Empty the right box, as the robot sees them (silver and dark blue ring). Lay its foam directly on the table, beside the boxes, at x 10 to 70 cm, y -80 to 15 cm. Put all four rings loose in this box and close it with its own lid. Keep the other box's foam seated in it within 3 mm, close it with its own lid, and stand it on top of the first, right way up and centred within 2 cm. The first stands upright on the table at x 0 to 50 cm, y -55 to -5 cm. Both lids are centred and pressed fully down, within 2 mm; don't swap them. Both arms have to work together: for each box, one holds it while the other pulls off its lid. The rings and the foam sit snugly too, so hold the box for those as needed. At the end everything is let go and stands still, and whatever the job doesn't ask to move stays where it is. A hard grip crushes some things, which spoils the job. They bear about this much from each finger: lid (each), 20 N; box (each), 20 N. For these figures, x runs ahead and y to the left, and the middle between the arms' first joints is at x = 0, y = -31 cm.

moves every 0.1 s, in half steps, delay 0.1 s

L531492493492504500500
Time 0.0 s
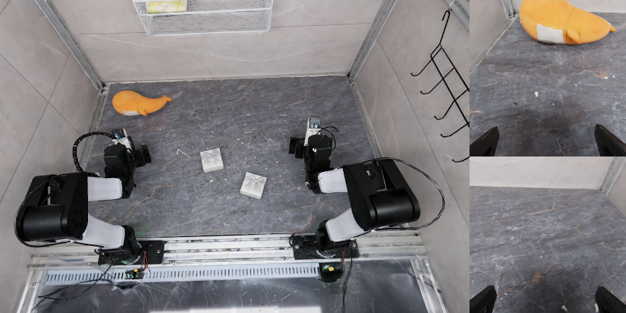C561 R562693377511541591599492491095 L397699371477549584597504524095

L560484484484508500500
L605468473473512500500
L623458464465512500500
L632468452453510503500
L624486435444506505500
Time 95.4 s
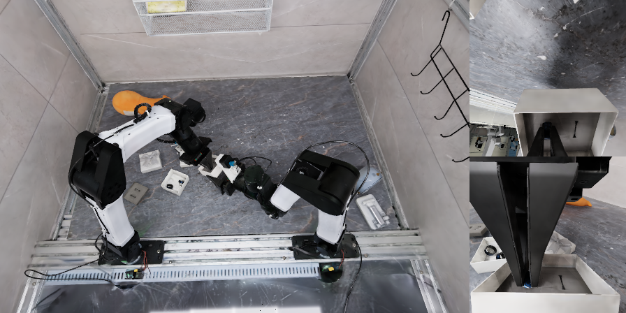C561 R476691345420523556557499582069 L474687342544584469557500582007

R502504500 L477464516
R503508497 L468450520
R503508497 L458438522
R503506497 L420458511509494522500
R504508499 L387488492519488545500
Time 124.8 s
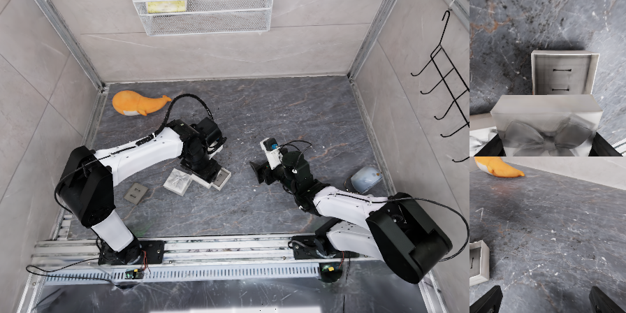C561 R516689353449544574583500556084 L469695340512599501583491445073

L536528512504506483500
L529530508501504487500
L519524504498502492500
L517520502497502495500
L513518501
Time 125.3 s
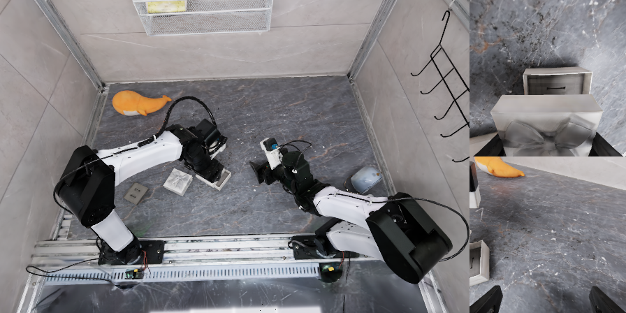C561 R516689353449544574583500556084 L473698342519598505581487443073

L510518498
L510516498
L510516498495502497500
L507514496
L505508497
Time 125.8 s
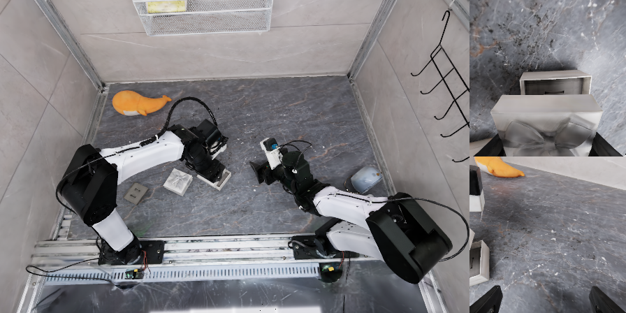C561 R516689353449544574583500556084 L474699342520598503581485443073

L501504498
hold
hold
hold
hold
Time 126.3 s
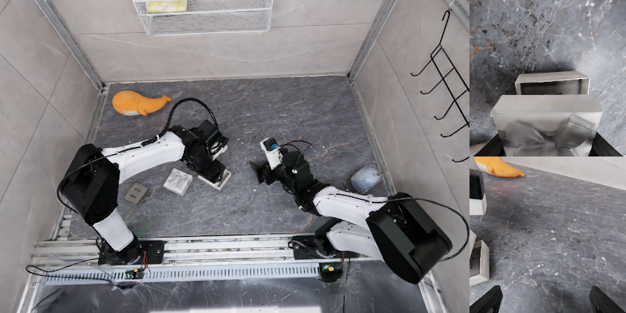C561 R516689353449544574583500556084 L474700342521598503580484443073

L504502501
L511502502
L517502504
L522496507
L527492510
L527492510
L523496509501498504500
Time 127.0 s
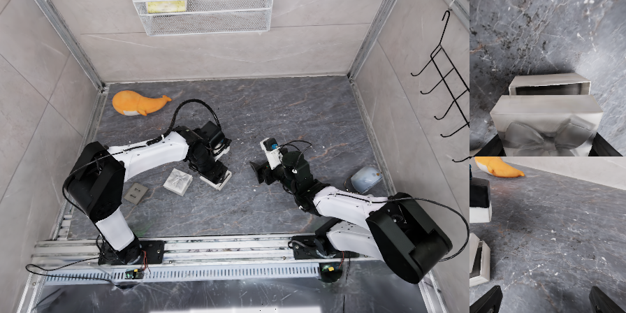C561 R516689353449544574583500556084 L476702342520598501580484442073

L518498508500496508500
L514502507499496515500
L507506502498496519500
L502508500497496521500
L496506501497494523500
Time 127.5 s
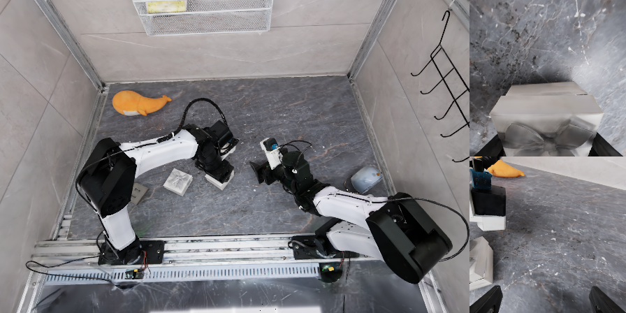C561 R516689353449544574583500556084 L480703343516599501580488441073

L493510498496494526500
L491512498496494526500
L489516498497494523500
L490512500499494521500
L488512501499494515500
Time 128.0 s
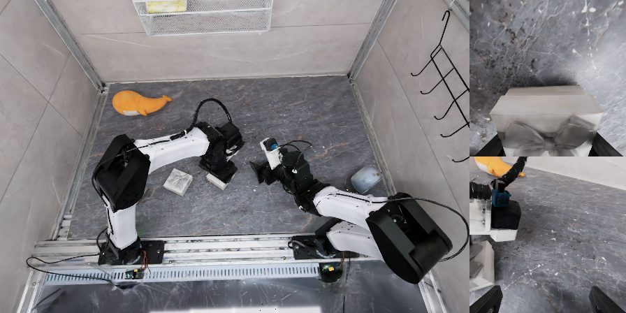C561 R516689353449544574583500556084 L481705343505600498581495441073

L488514503500494510500
L486512503502494508500
L486512503502494508500
L486512501500494508500
L485512499500494508500
L485512499500494508500
L487512499500496508500
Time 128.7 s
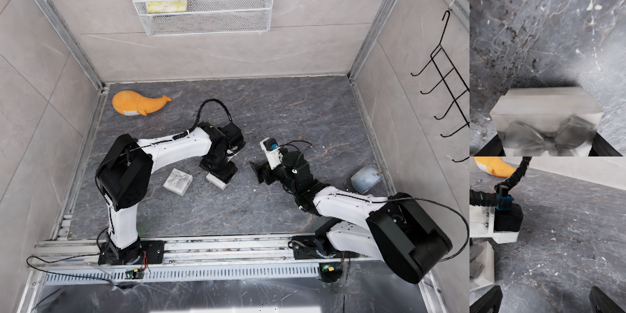C561 R516689353449544574583500556084 L481705343503600499581497442073

L489512498500498508500
L489510498499498506500
L489510498499500506500
L489510498
L489510498
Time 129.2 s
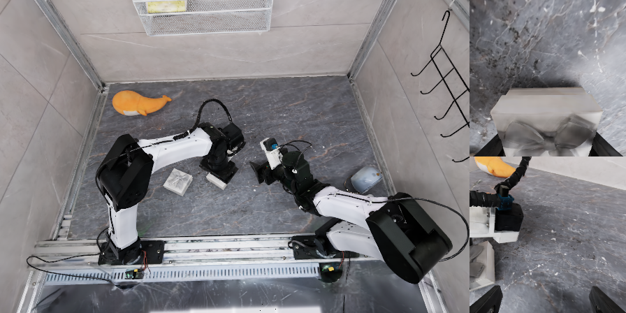C561 R516689353449544574583500556084 L481706343502600499582498443073

L489510498
L489510498
L489510498
L489510498
L489510498
L489510498
L491492498
L489476498
L489446498
L491416498
L473388490500496500500
L453370483501494496500
L406390461501488496500
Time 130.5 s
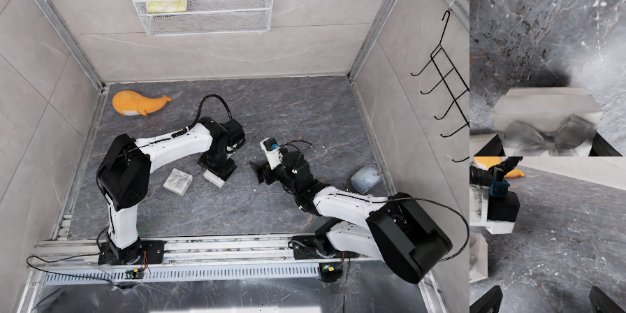C561 R516689353449544574583500556084 L478700343497600498582502443073

L375408450502484493500
L356438438502482493500
L360456439502484493500
L385462451506488492500
L404462461508492490500
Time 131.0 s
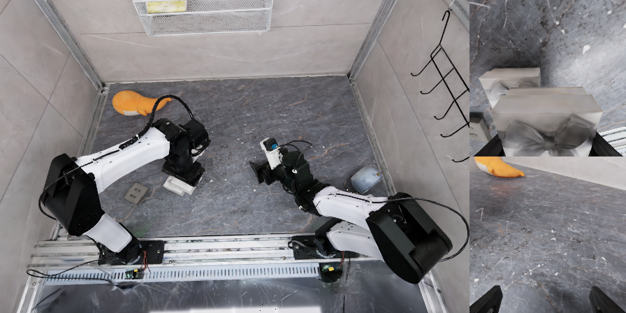C561 R516689353449544574583500556084 L451690332496600496590502456073

L431466471508498490500
L445470476506500490500
L474472486504504493500
L490474492504506493500
L503474497506508492500
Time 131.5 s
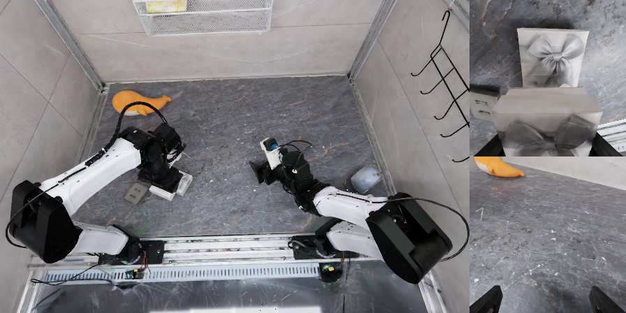C561 R516689353449544574583500556084 L438689327496600496592502462073

L503474497506506492500
L503474497506506492500
L503474497506506492500
L504478499506504492500
L506484501502502493500
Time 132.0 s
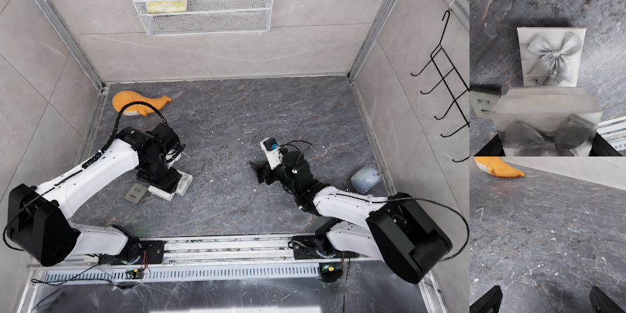C561 R516689353449544574583500556084 L437687327497600498591502460073

L507490502
L507494504
L505494505
L505498503
hold
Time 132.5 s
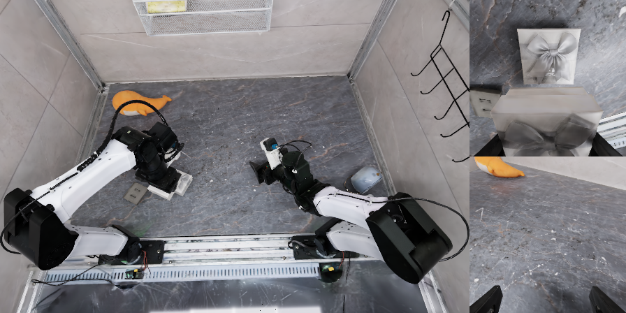C561 R516689353449544574583500556084 L438685327499600499591500459073

hold
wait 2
L513506521
L529514542502502500500
L540522562
L545530569
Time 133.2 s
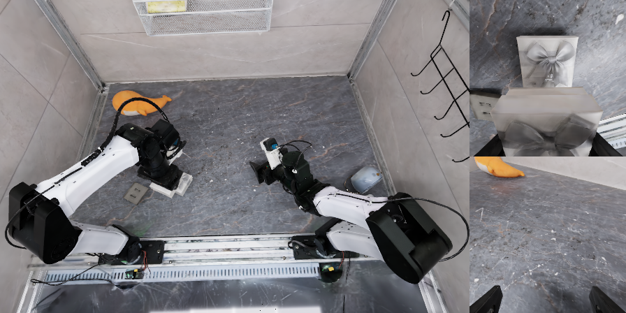C561 R516689353449544574583500556084 L440686330499600498591500459073

L536532557
L526536541
L515534521
L511536512
L505536505
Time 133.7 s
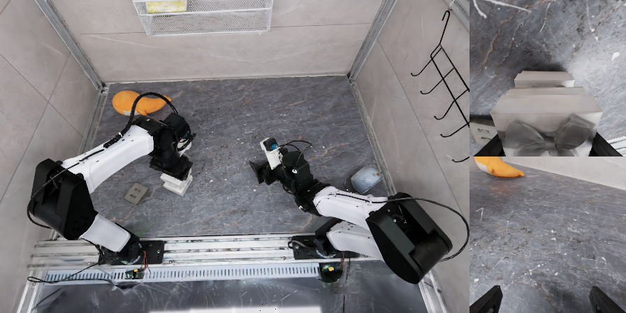C561 R516689353449544574583500556084 L445691339500600500591500459073

L501538498
L501532496
L501524496
L501520496
L499520494
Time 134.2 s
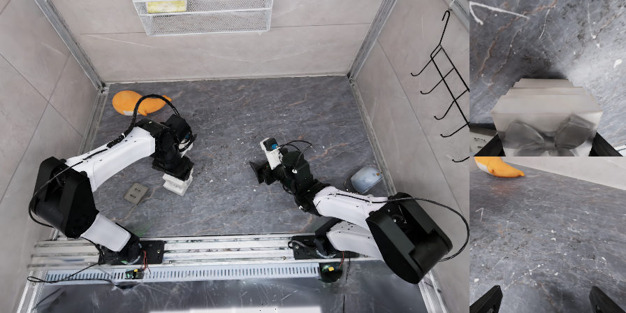C561 R516689353449544574583500556084 L445694340501600501591500459073

L498520492
L498520492
L498516492497502503522
L501508496499502502522
L501502498500502500512
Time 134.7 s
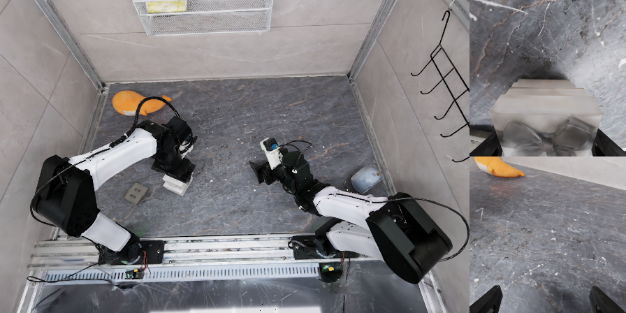C561 R516689353449544574583500556084 L445696339500600499591500459088

hold
hold
hold
L500476500
L500452498
L493428489
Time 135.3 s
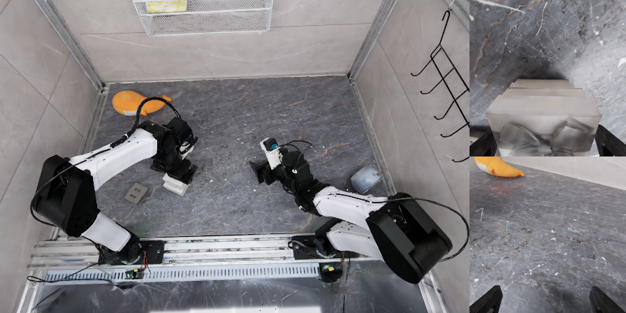C561 R516689353449544574583500556084 L445695339500600499591500458094

L491412481
L484426467
L480442460
L484466467
L489478478
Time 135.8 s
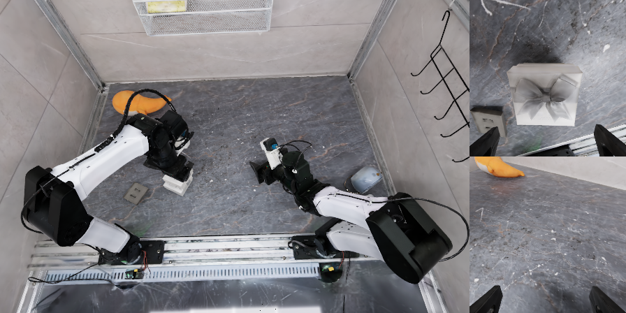C561 R516689353449544574583500556084 L444685336500600500591500458094

L493486487
L496488491
L496488493
L496488493
L497488495
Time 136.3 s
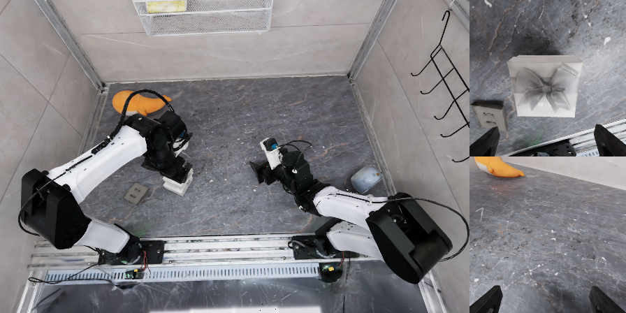C561 R516689353449544574583500556084 L443684335500600499591500458094

L499490496
L500494500
hold
L503498503
L503498503
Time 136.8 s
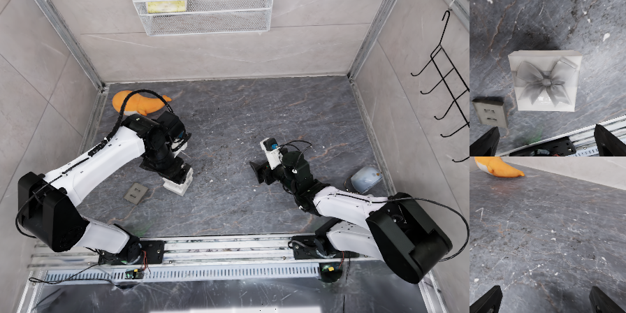C561 R516689353449544574583500556084 L443683334500600499591500458094

L503498503
L501498504
L501498504
hold
hold
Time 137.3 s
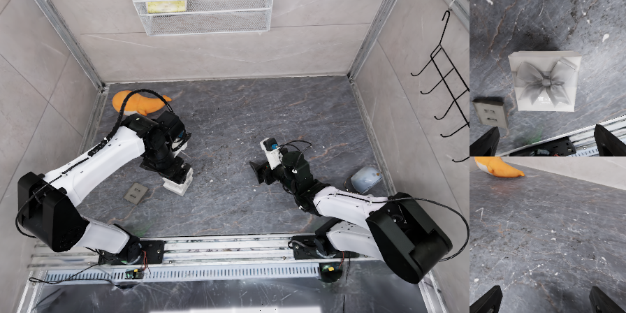C561 R516689353449544574583500556084 L443683334500600499591500458094

hold
hold
hold
hold
hold
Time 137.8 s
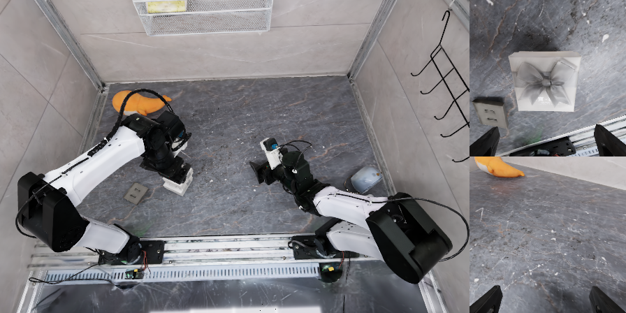C561 R516689353449544574583500556084 L443683334500600499591500458094

done
